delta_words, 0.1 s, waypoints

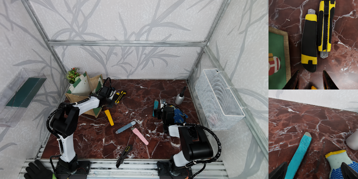R 214 848 501, 1 48 87, 99 -13 6, 95. L -185 871 568, 12 86 49, 92 9 -37, 40. Camera 929, 0 78 63, 100 0 0

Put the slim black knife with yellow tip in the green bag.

R right 0 L right 1 up 5 away 4 tipaway 2 open 1
